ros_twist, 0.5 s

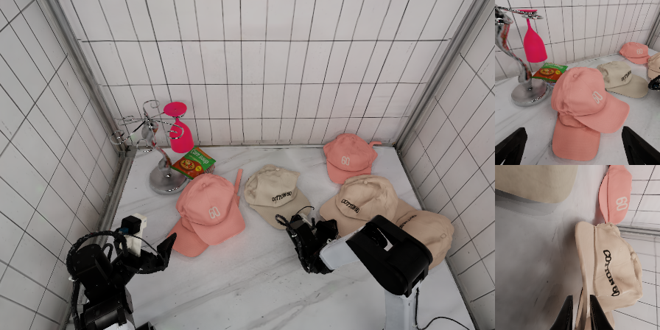R 363 -221 35, 74 -59 -33, 30 -16 94, 16. L 249 292 226, 88 -39 -25, -40 -91 1, 91. Camera -96 61 903, 64 0 -77, -1 -100 0

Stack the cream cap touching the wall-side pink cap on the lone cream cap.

right_twist: {linear: {x: 0.005, y: -0.004, z: 0.046}, angular: {x: -0.02, y: -0.07, z: -0.02}}
right_gripper: {position: 0.000}
left_twist: {linear: {x: 0.000, y: 0.000, z: 0.000}, angular: {x: 0.00, y: 0.00, z: 0.00}}
left_gripper: {position: 0.091}
